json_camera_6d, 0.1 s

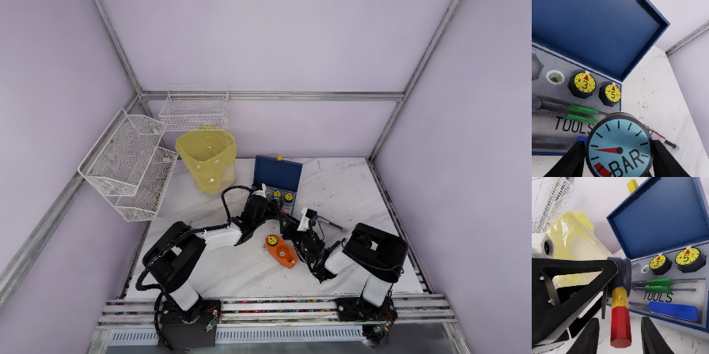R 76 159 877, -44 -63 63, 68 22 70, 34. L 39 110 903, 51 -27 82, 78 -24 -57, 51. Camera 901, 2 -64 -77
{"right": {"position": [0.076, 0.159, 0.877], "rotation": [0.581, -0.741, -0.337, 0.684, 0.220, 0.696], "gripper": 0.034}, "left": {"position": [0.039, 0.110, 0.903], "rotation": [-0.347, -0.934, -0.086, 0.785, -0.239, -0.572], "gripper": 0.051}}

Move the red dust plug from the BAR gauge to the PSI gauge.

{"right": {"position": [0.076, 0.159, 0.877], "rotation": [0.581, -0.741, -0.337, 0.684, 0.219, 0.696], "gripper": 0.030}, "left": {"position": [0.039, 0.110, 0.903], "rotation": [-0.348, -0.934, -0.086, 0.784, -0.239, -0.572], "gripper": 0.010}}
